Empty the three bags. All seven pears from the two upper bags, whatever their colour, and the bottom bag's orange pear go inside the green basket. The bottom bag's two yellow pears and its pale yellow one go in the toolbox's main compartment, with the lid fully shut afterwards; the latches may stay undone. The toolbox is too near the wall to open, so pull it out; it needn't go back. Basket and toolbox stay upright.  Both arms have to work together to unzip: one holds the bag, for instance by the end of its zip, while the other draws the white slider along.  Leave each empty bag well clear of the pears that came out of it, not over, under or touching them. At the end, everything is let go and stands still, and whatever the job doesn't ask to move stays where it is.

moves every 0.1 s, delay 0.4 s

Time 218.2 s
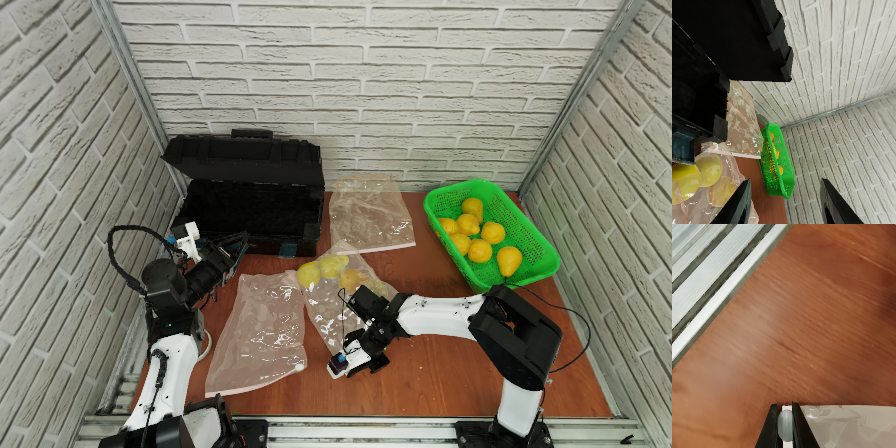C552 R507725309452581466442500581010 L450658360558501582529406481047

R506507499500500497491
R506508499500500497490
R506507499500499497490
R506507499500499497490
R506507499500500497490
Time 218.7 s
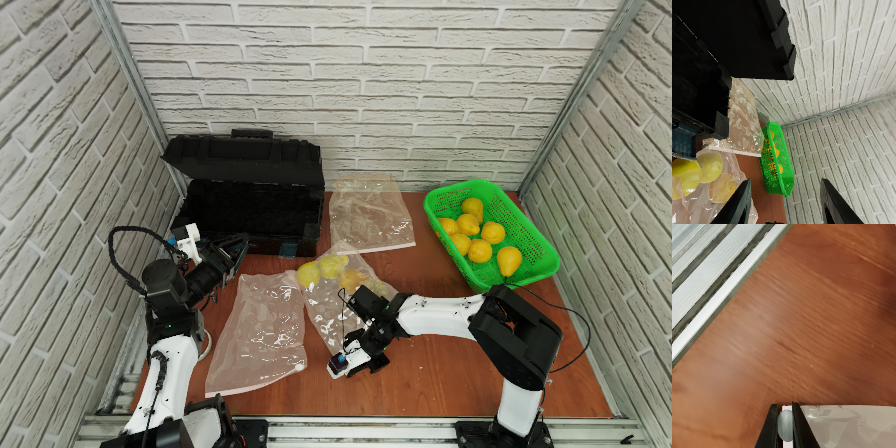C552 R507725309452581466442500581010 L450659359558502581528406483047

R513497493500500497490
R521486488500500497490
R532484480500500497490
R540483474500500497490
R531483478
R522471485501502501491
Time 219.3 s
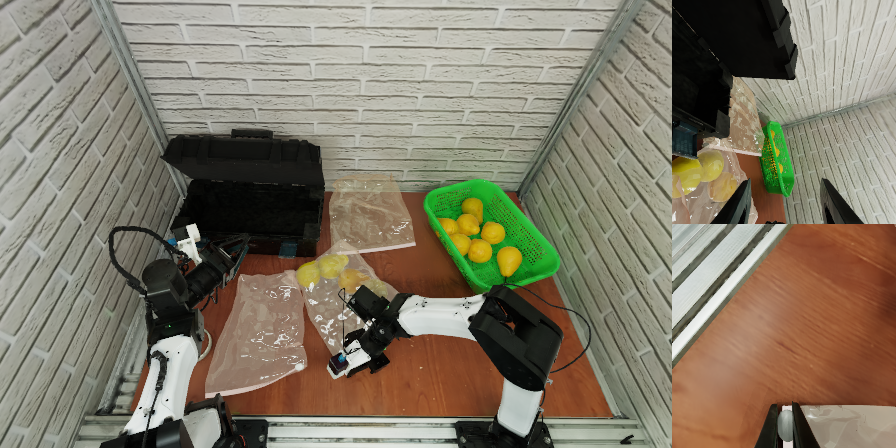C552 R507725309452581466442499581010 L450659359558503581528405483047

R514460491502504504491
R506448497503506506491
R499441503504507508491
R495443506503507507491
R491441510503508507491 L509501495500505500500
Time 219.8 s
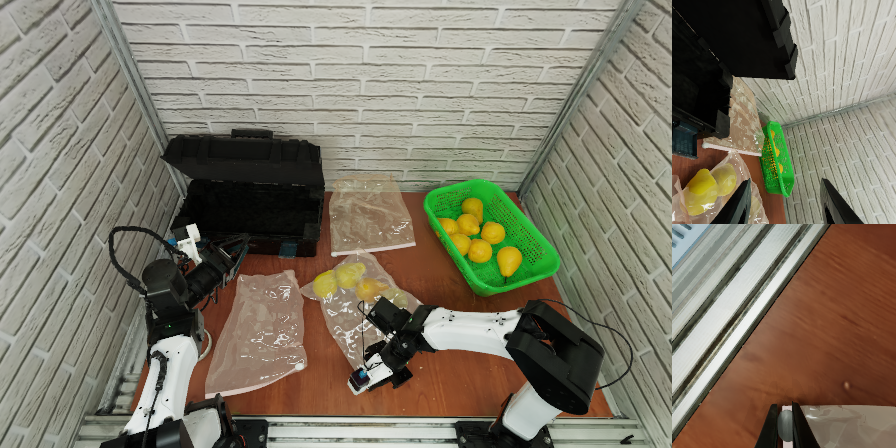C552 R520723301456583467443503582010 L450659359558503581528405483047

R488438512504509508491 L517503490500510501500
R488441512504509509491 L521504487500513501500
R485443515505510509491 L526506484500516501500
R482445518505511510490 L528509482500518501500
R481449518506510509490 L527509483500517501500
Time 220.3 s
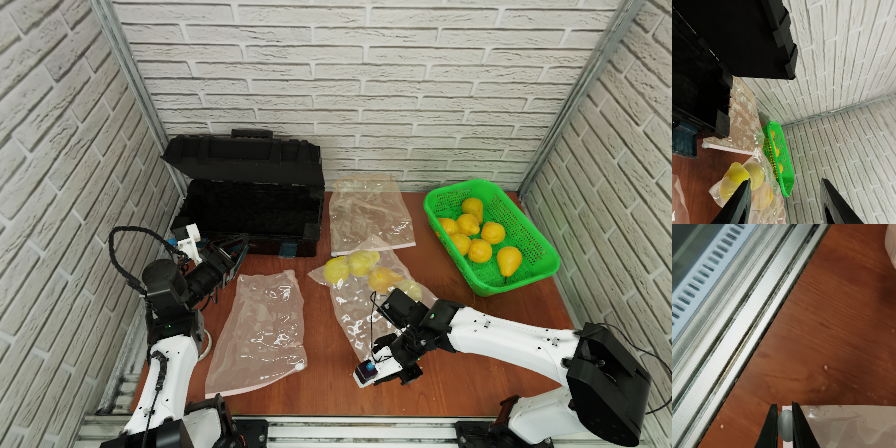C552 R520707301450582473451499587010 L451659359559503581528405483047

R477450522507511511490 L526508483500517501500
R473452525507511511490 L526507483501517501500
R472454528507512512490 L525508484501517501500
R467455532508512512490 L525509484500517501500
R465456534508513513490 L525508483501517501500
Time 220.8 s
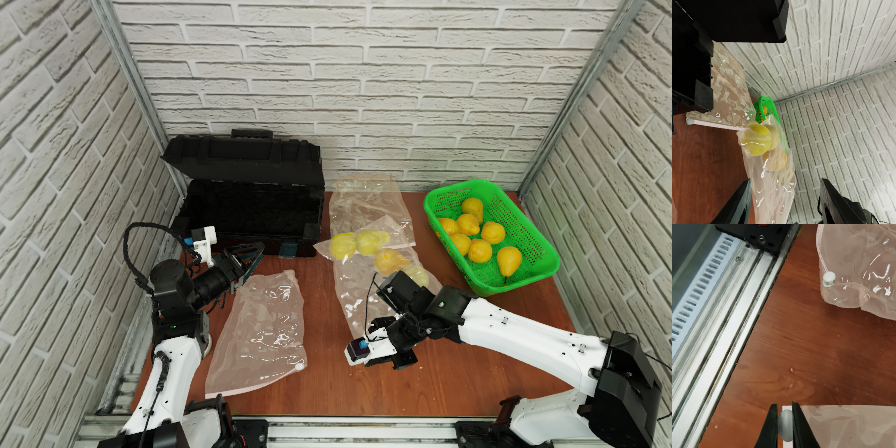C552 R515694307443581483463494593010 L460661354572503569525405478047

R464455535509512513490 L525507483501517502500
R465453535510512514490 L524507483501517502500
R467453533510512514490 L522507485501516501500
R470454530509511514490 L519507487500514501500
R474456526509509513490 L516505489500512501500
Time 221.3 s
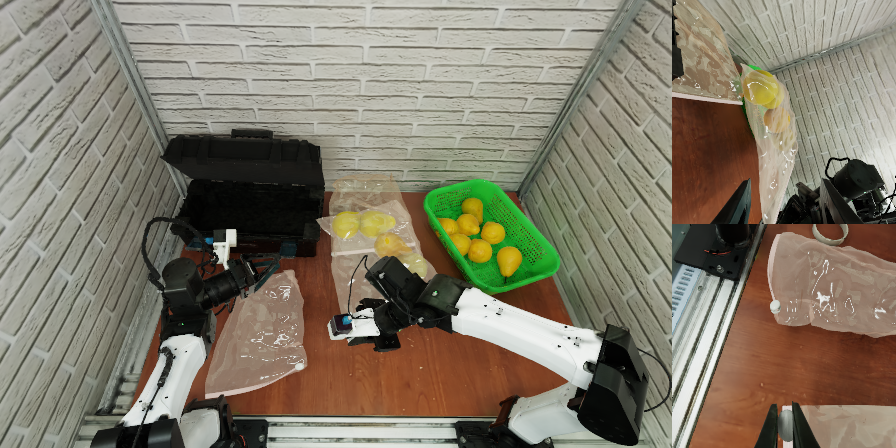C552 R506686316438578494477489597010 L469663349585503553520406474047

R480460521508506511490 L511502492501509501500
R486463515508504510490 L511502493501508500500
R490466510507502509490 L511501493500508500500
R492467508507501509490 L512501493501509500500
R492468507507500509490 L511500493501508500500
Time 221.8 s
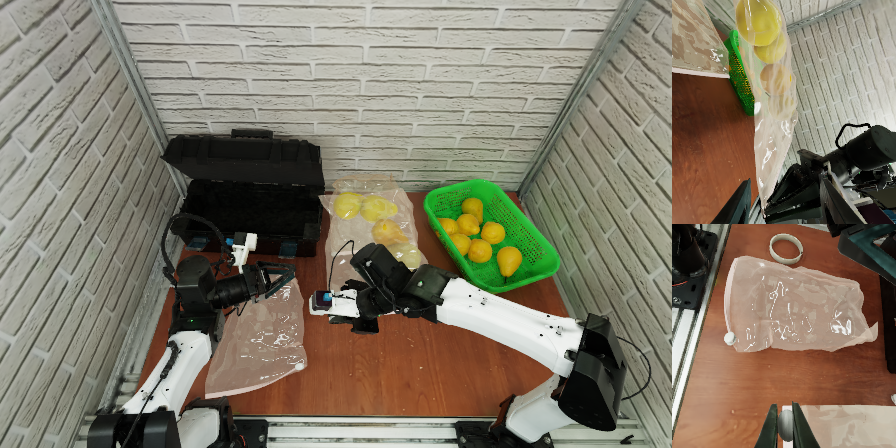C552 R497681325434575506491484598010 L477665344592504538517406471047

R492467507507499509490 L510500495501508500500
R492467506507499509490 L509498495502507500500
R493470505506499508490 L509498495503507501500
R496478503505499507490 L507496496503506501500
R499485500503499504490 L505496498503505500500
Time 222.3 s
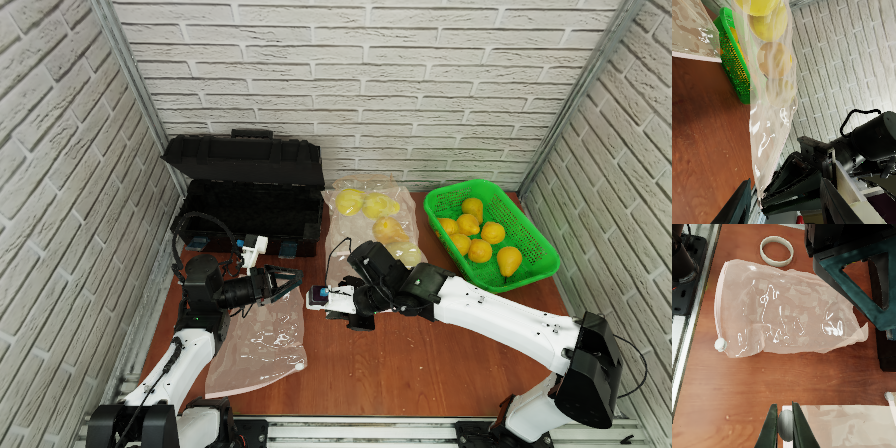C552 R495680327434574509494483598010 L481667341595505530514405471047

R501490499502499503490 L503496500502504500500
R501496499 L502497500501503500500
L502496500502502500500
L502495500
R501502499 L501496500
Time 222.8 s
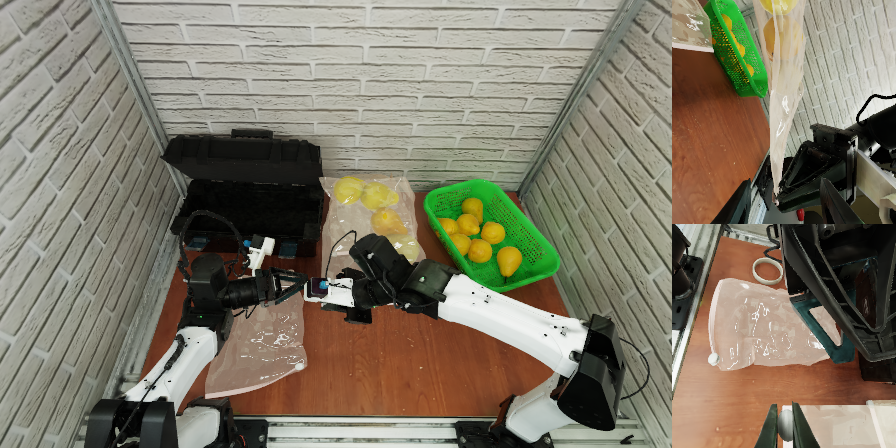C552 R493673328429569513496478597010 L483667339597505525513406469047

R501502499 L501497500
R501502500
R501502500
R501502500
R501502500
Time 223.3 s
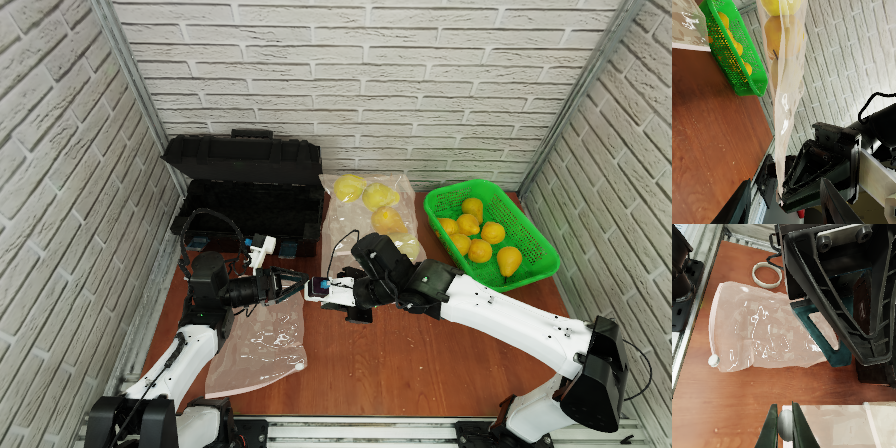C552 R493672328428568513495476597010 L484666339597505523512406468047

R501502500
R501502500
R501502499
R501502499
R501502499
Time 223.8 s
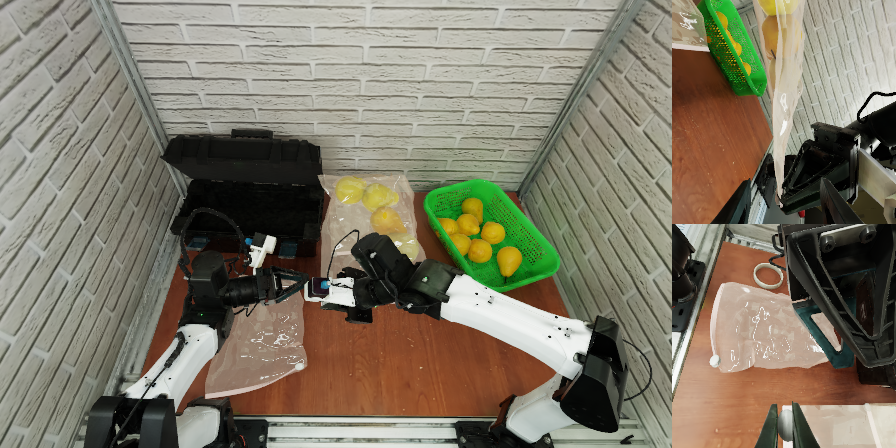C552 R493672328427568512495477597010 L484666339597505523512406467047

R501502500
R501502500
R501502500 L514500504498500500500
R500502499 L528499508
L539497513496499500500
L539495518497496500500
L524493518499494499461
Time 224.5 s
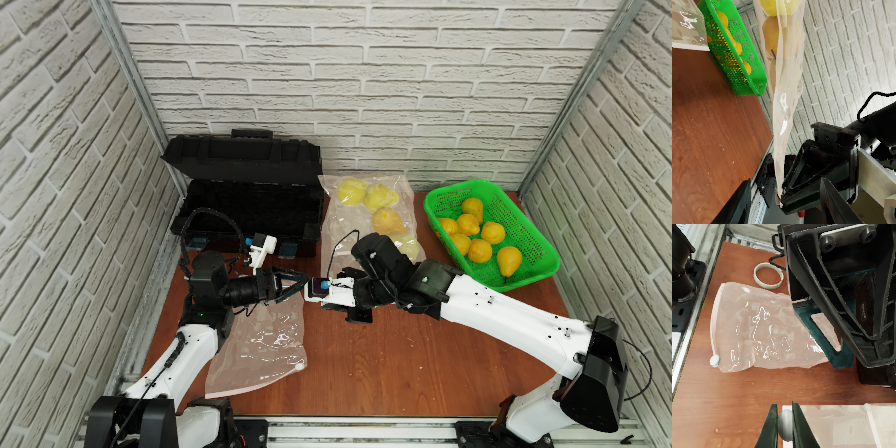C552 R493672328427568512495477597010 L485666339597505523512406468047

L509494515500493499461
L500493510502495498479
R499504499 L498490507504496498495
R499505499 L498490507504496498495
R499504499 L498490507504496498495
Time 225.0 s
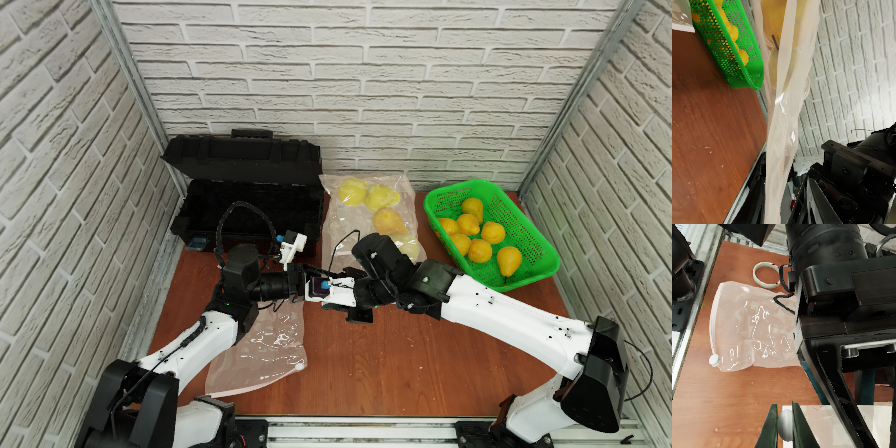C552 R493671328427567513496476597010 L499668341598508518513404474021

R514505500499500498491 L499491506504496498490
R528506500498500497491 L499492505504497498490
R542507499497501496491 L499493504504498499500
R550509497496501495491 L498494502503499499500
R553510496496501495491 L498496502
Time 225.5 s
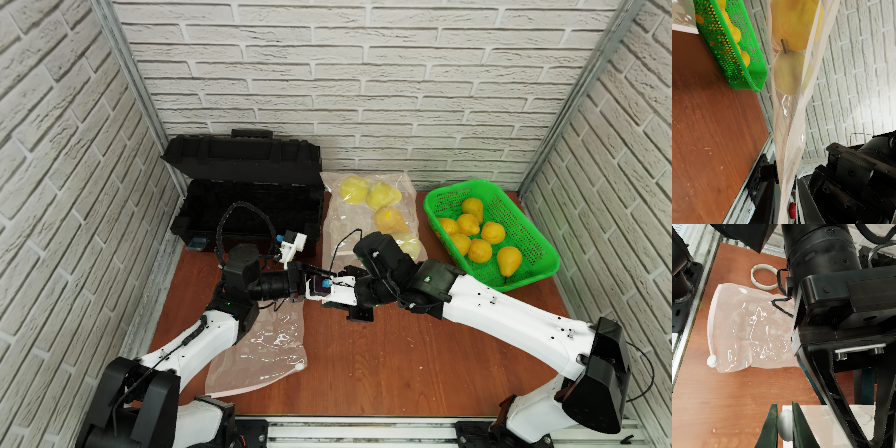C552 R493671329427567514496475597010 L499668342598508519513404475013

R553510495495501495491 L498497502502499500504
R553511495495501496491 L498499501
R553511494494500496491 L498499501
R553510494494499500490 L498500501
R552510493494498504490
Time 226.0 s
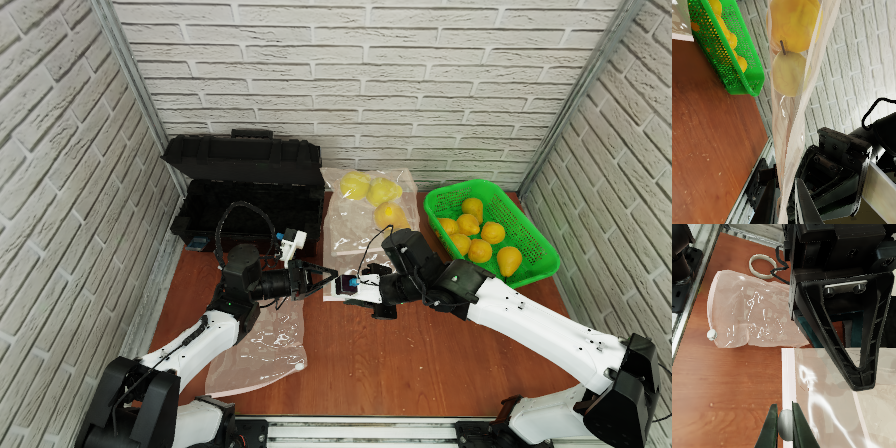C552 R506670330426566516495472596010 L499666342598506520512405472012

R551508492494496510490
R548505491494494515490
R541502490494493518490
R532497488495492519491 L501501498
R523492486496491519491 L501503497
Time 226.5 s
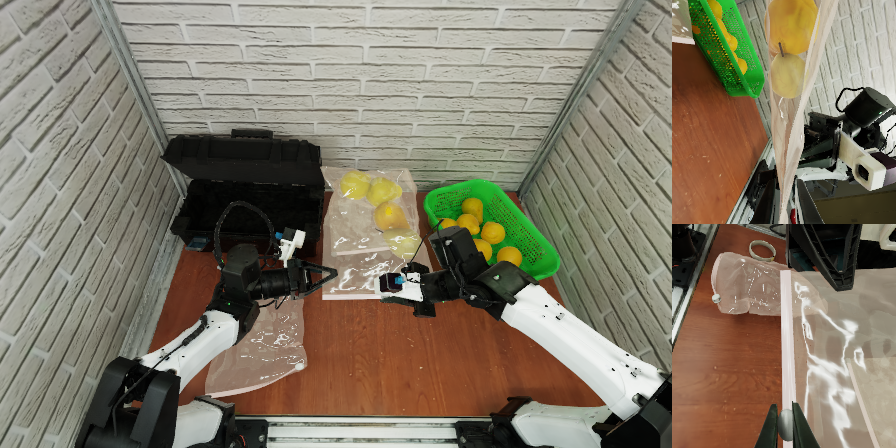C552 R526672332424564515496473596010 L499666343598506521512405472013

R511488485496491517491 L501504496
R505486484496490518491 L501506496498502501500
R502483483496491519491 L501507497498502501500
R501481483496491520490 L501507497498502501500
R499479482496491520490 L501507497498502501500
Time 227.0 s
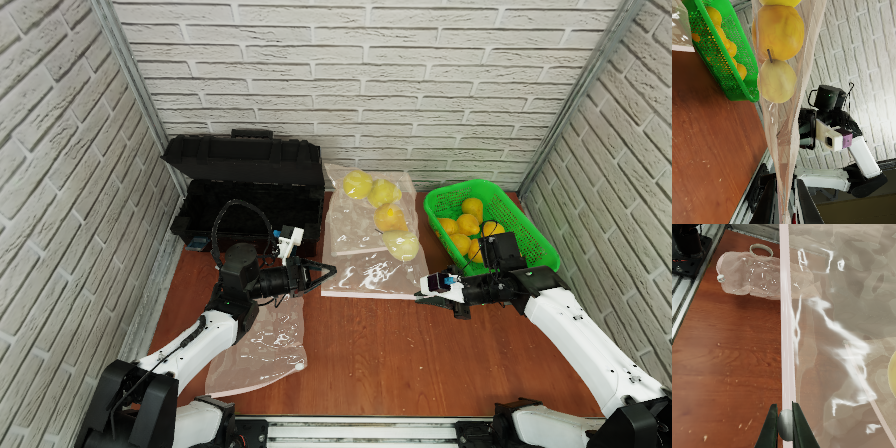C552 R544677334418555514499474597010 L499664344597505523512405470013

R498478483496491520491 L501507498497502501500
R498477484497492520491 L501506499
R499475485498493519491 L500505501
R500475486498494518491 L499505503
R498475487498495516491 L498504505499497500500
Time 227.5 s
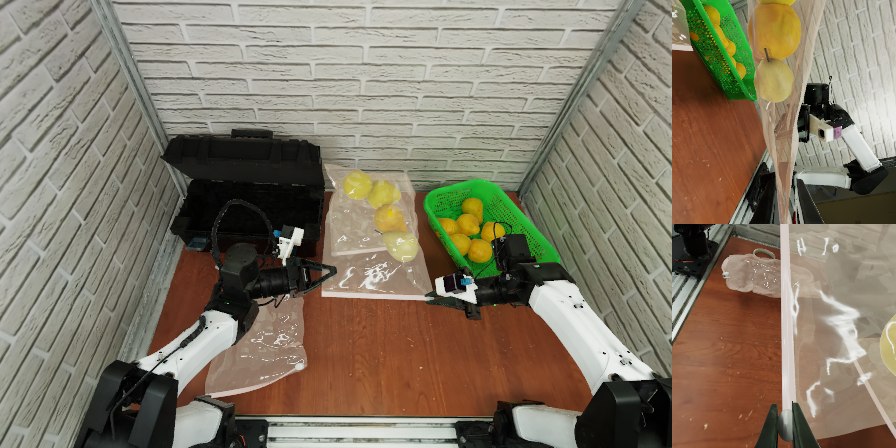C552 R549679334414550511497475597010 L499664343597505522512405470013

R497477488498496514491 L498503507499496500500
R496478489498498512491 L497503507499496500500
R496478490498498511491 L497503508499495500500
R495478490498498511491 L496503509499495500500
R495479490498498511491 L496503509499495500500
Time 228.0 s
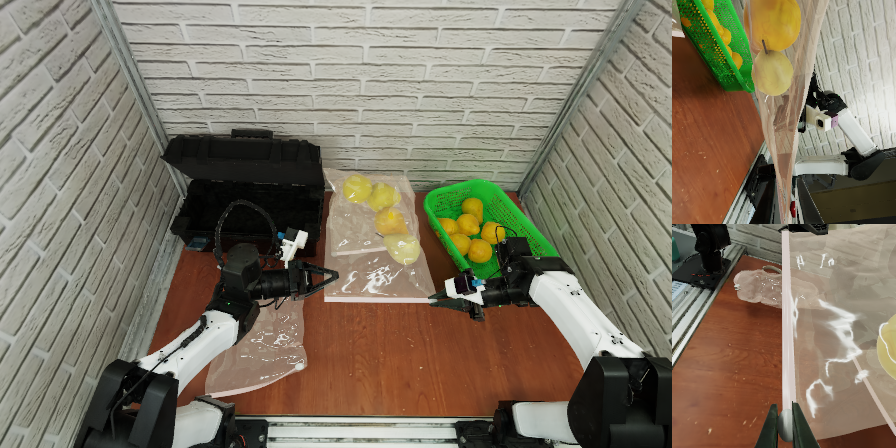C552 R551678333410543505494476597010 L500665341598505517510405470013

R495480490497498511491 L496504509498495501500
R494482490497499511491 L496505509498494501500
R494482491497499510491 L496505509498494501500
R494482491497499510491 L496505509498494501500
R494482491497499510491 L496505509498494501500
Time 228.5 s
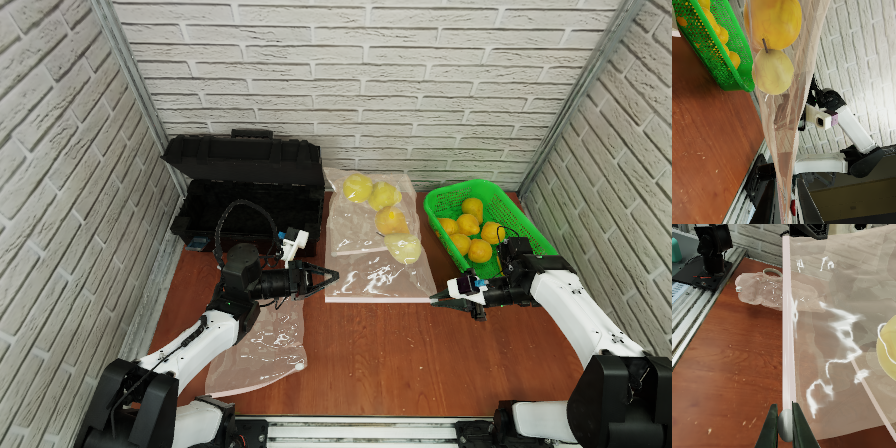C552 R551677333409542505494475597010 L500664340599505516510405469013

R495483491497499510491 L496505509498494501500
R495485493497499508491 L496505509498494501500
R495487494497499507491 L496505509497494501500
R495489495497499506491 L497505509498494501500
R495492496498500505491 L498505508498495501500
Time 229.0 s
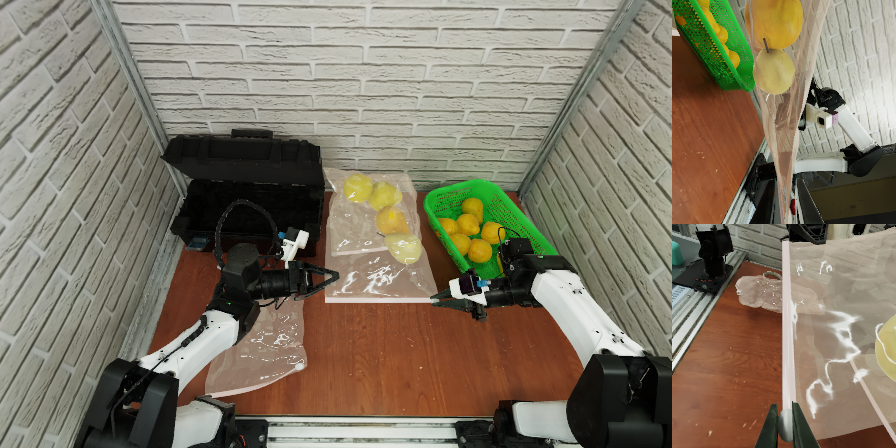C552 R551677332409540505494474597010 L500664340599505516509405469013

R496494497498500504491 L498505507498495501500
R497495498499500503491 L498505507498495501500
R497497498 L499505507498495501500
R498500499 L499504506498496501500
R499502499 L499504505498496501500
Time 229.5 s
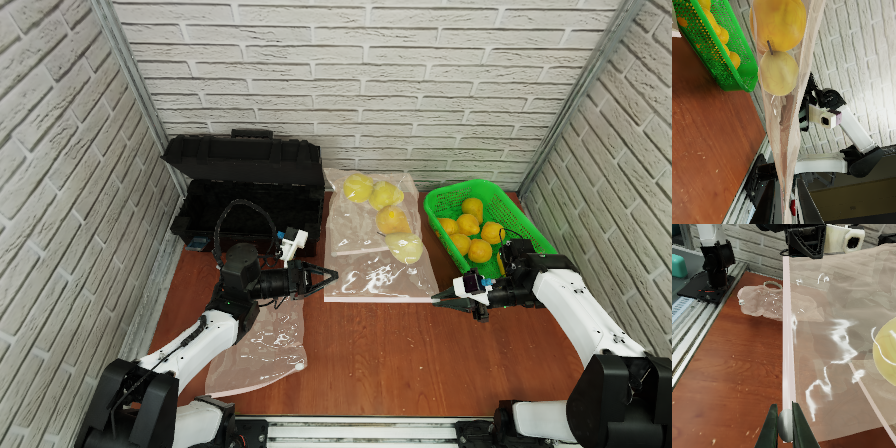C552 R551674331407536504495476597010 L499664341599505516509405469013

R499503500 L500503504498497501500
R500503500 L500503504
R500503500 L500502503
R500503500 L500502503
R500503500 L500502503
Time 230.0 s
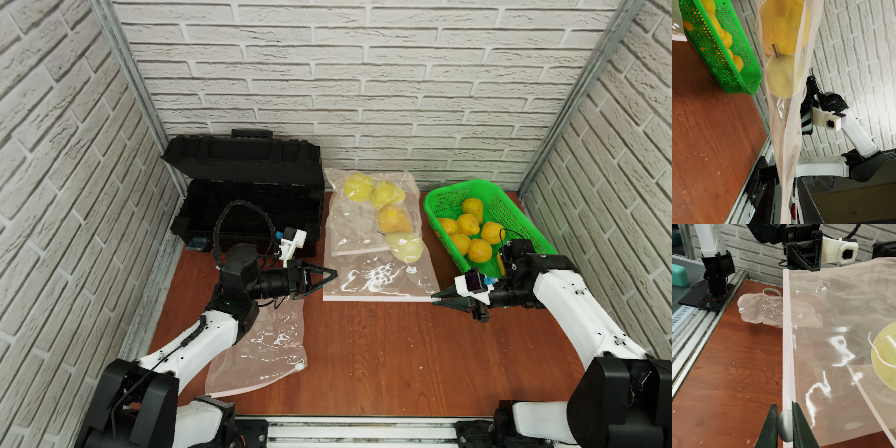C552 R550672331406533504496477597010 L499665341598505518511405470013

R500503500 L500501502
R501503500
R501503500
R501503499
R501503500
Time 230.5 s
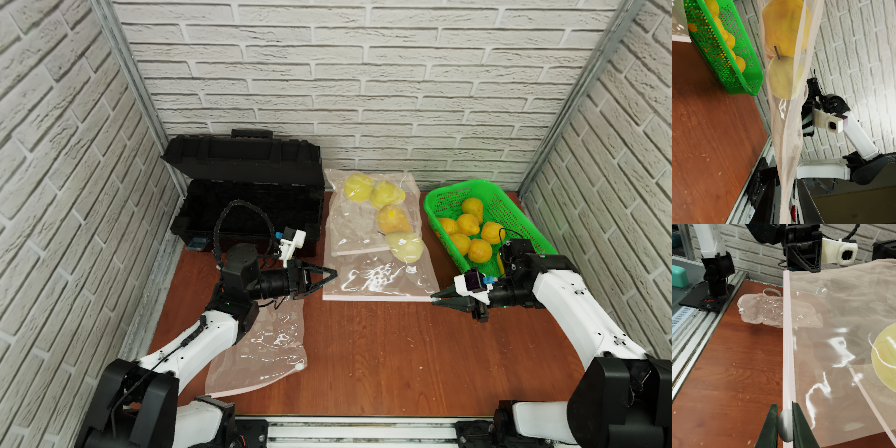C552 R550672331406533504496478597010 L499665342598506520511405471013

R501502500
hold
hold
L501499501501499499540
L501499501500499499540
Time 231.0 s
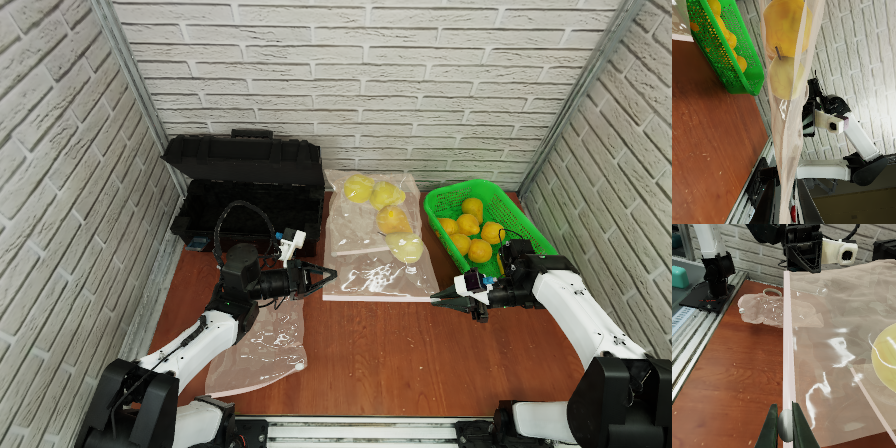C552 R550672331406533504497478597010 L499666342598506520512405472013

R501503501 L502497494500504499523
R504505506500501497491 L507492484501511498500
R504505506500501497491 L508492483501512498500
R504505506500502497491 L508492483501512498500
R503505506500502497491 L495491481501511498500
R503505506499502497491 L482491479501510498500
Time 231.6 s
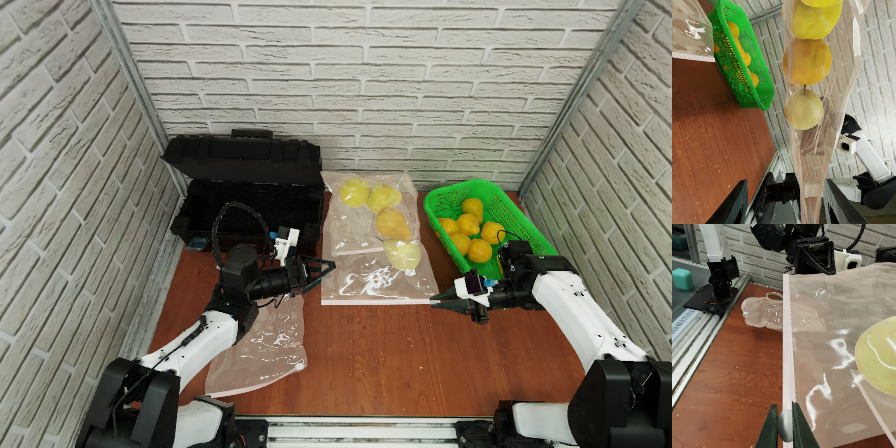C552 R549671329405531502495477597010 L497668347595508531517405474052

R504511508502508494491 L468489479503509501500
R505516509504514492491 L463489476505509504500
R505516507504514491491 L475492474504511504500
R506516512506517490491 L483490478505511509506
R506518518507520488491 L487490482507510514506
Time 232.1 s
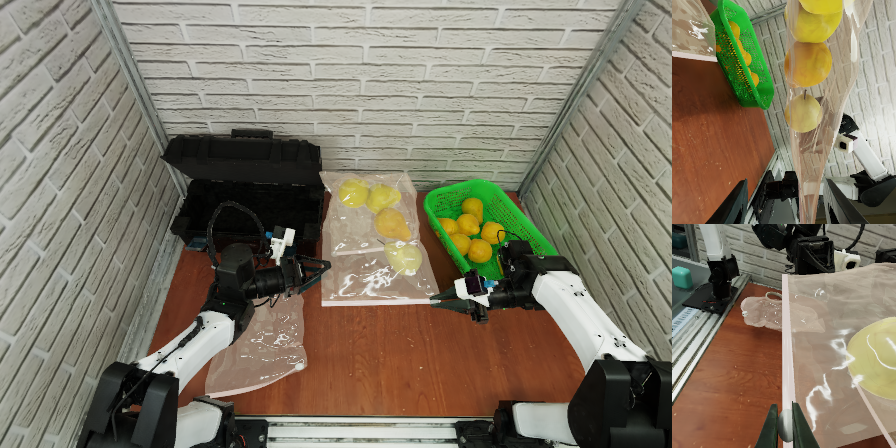C552 R549672330405531503495475597010 L493667347595508531517405474052

R506524518508524487491 L483487486510507518508
R507522520510526486491 L481490486510505520505
R508519525511528487491 L480497486508503521507
R510517528512530487491 L480499488507502521500
R511517529512531486491 L480498490507502521506
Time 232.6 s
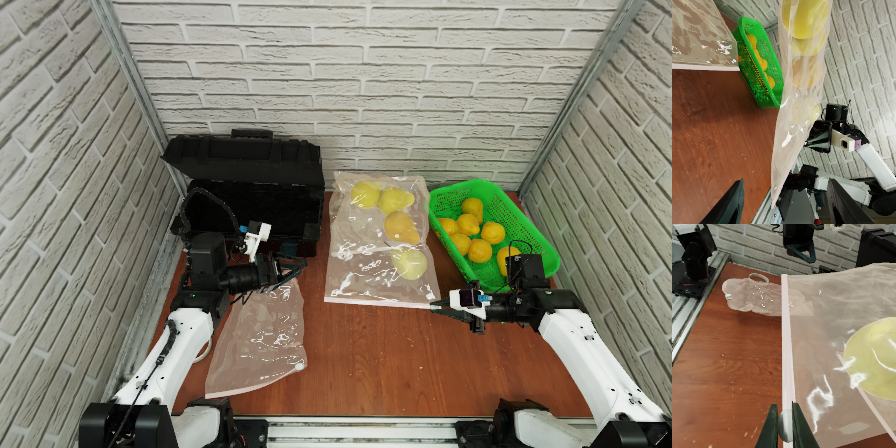C552 R550677328410538520507469595010 L481663347592519534531410468059

R512516529513532486491 L480495493508501521500
R512516529514533485491 L480493494509501521507
R513515529515534485491 L479491496510500520505
R513514529515534485491 L479490497510500520507
R514512530516535485490 L479489499510500520505
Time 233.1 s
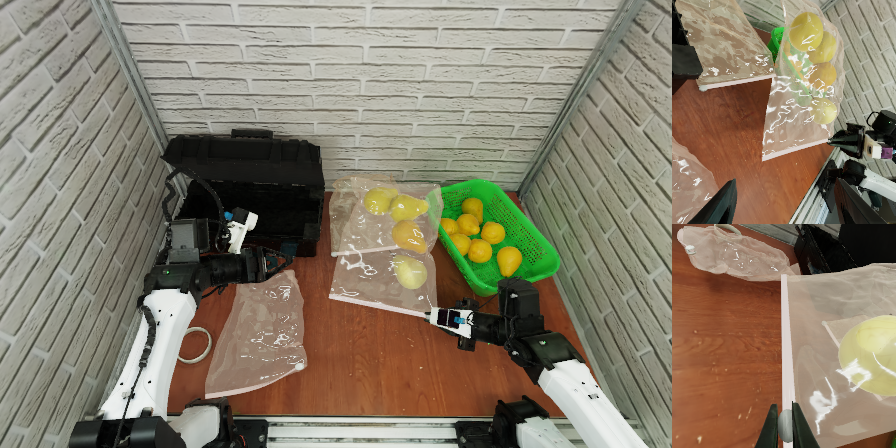C552 R549687328424549542521457588010 L470661348580542542558430459069

R514510530517536485490 L480488499511500520507
R513508529518536485490 L480487500511499520505
R514504528520534486490 L480486501511499520507
R516497527523532488490 L480483501512499520500
R521494524519528491491 L488483499511501513500
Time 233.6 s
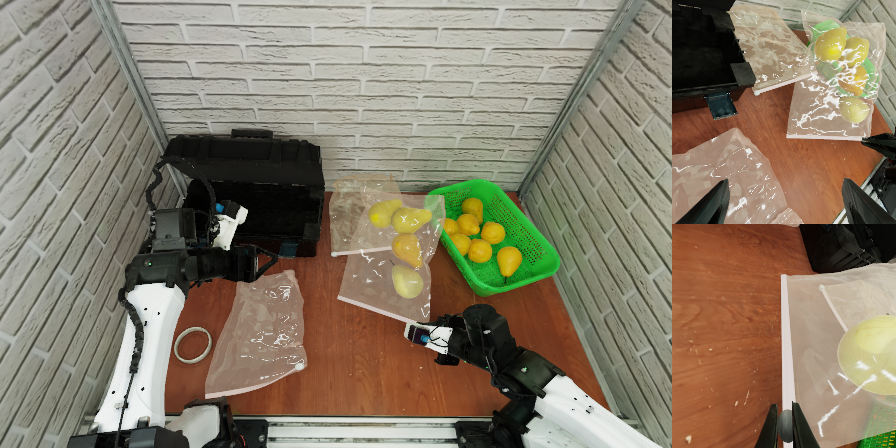C552 R547700328447561559525444579010 L460659350561559552579457456079

R524493520518523491491 L489484498510501512500
R524493516516518490491 L491485499509501511500
R520493513516514490491 L492483500510501510500
R517492511514512492491 L496483500509502507500
R518491510516510488491 L502483499508503503500
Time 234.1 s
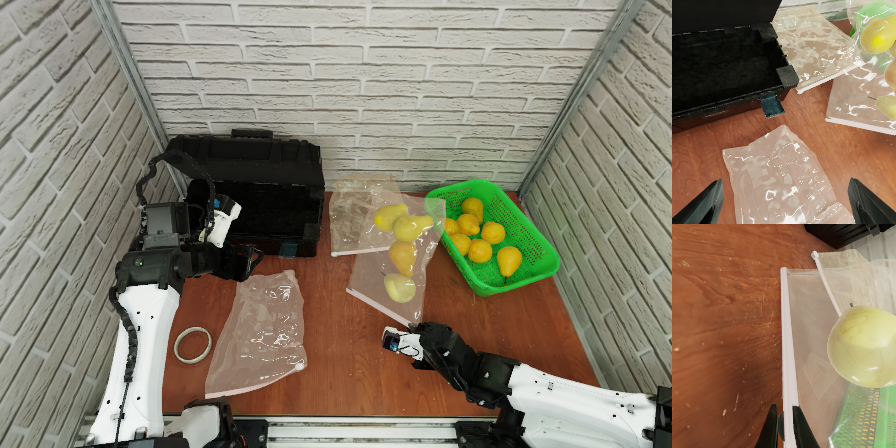C552 R545706331472560575525429566010 L451657352540568562590485458087

R518491509518508484491 L506484499507504499500
R518490509520507481491 L509484499506505497500
R519490509520507479491 L510483499506506496500
R519489509520507479491 L511483499506505496500
R519488508520507479491 L511485499505505496500
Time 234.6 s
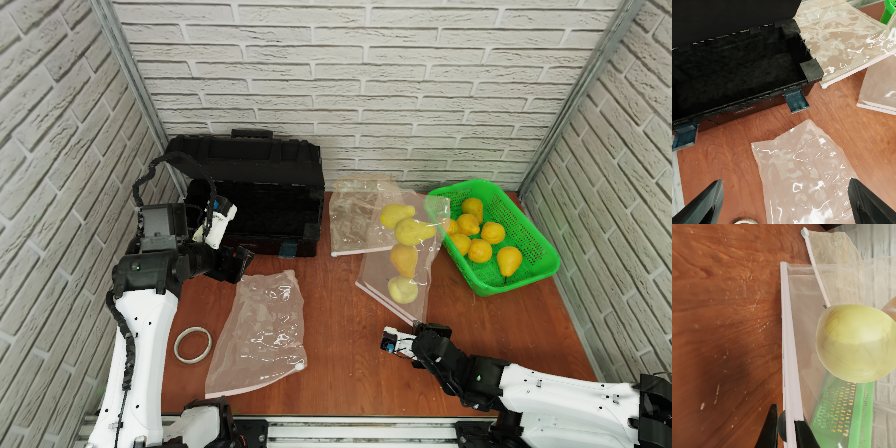C552 R548706332484555582518420557010 L445657352528570566592499461087

R519488507519507480491 L509489499504504496500
R518487506518507481491 L508494500502504497500
R517486506517507483491 L505498500501503498500
R516486505517507485491 L503500500
R515486505516507487491
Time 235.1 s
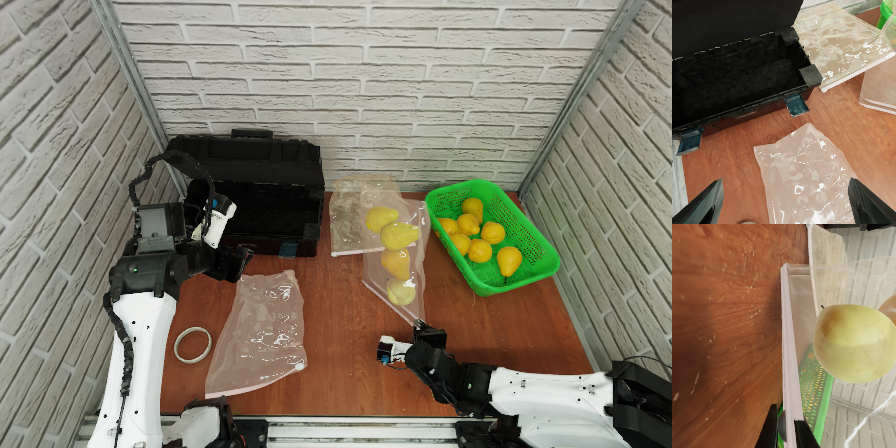C552 R549707333492544589494410544010 L446654352529567568591501460087

R514485504515508488491
R514484504514508490491
R514484503513509491491
R514485503512509492491
R513485502512509493491
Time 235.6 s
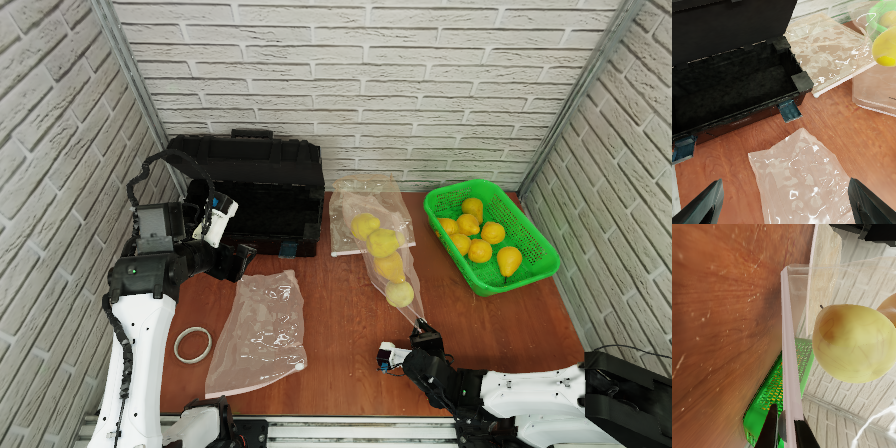C552 R550707334498534594472410532010 L448653352533565568590499457087

R513485502512509493491
R514486501512509493491
R514486501511509493491
R514486501511509494491
R514486501510509497491
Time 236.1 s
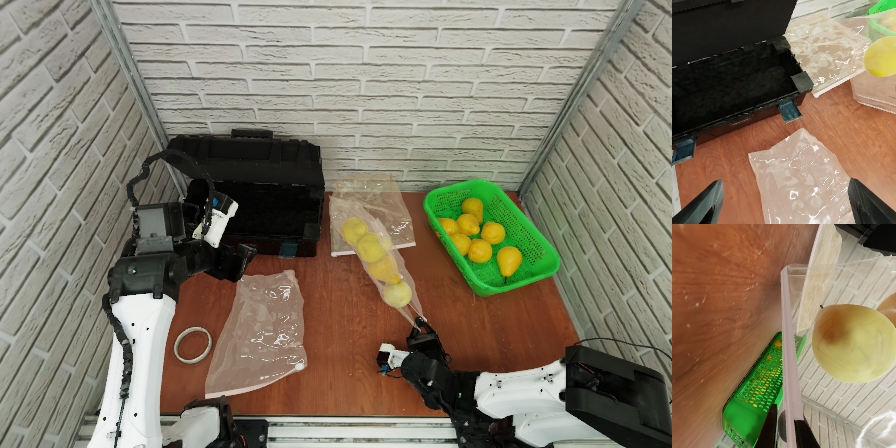C552 R550706335501528596458413526010 L448653352533565568590499457087

R514487500509509500491
R514487500508509502491
R514488500508510503491
R514488500508510504491
R513489500507509505491
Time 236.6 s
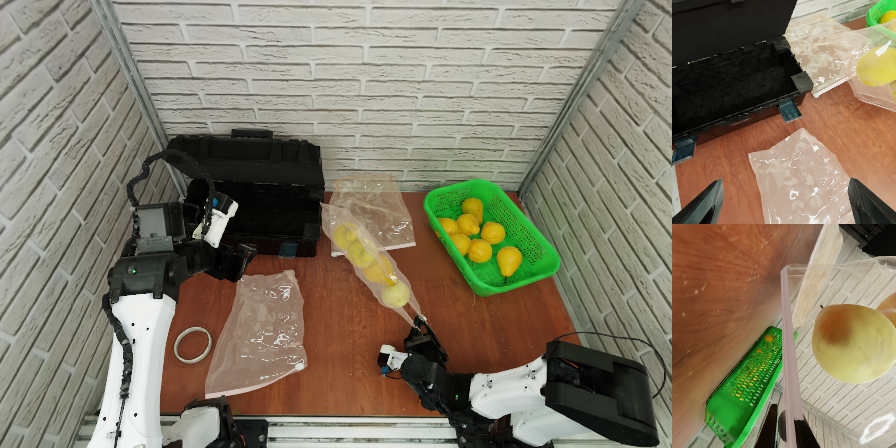C552 R550705335503523597448417521010 L448653352533565568590499457087

R510490500506508505491
R508492500505506504490
R505494500503505503490
R503497500502503502490
hold
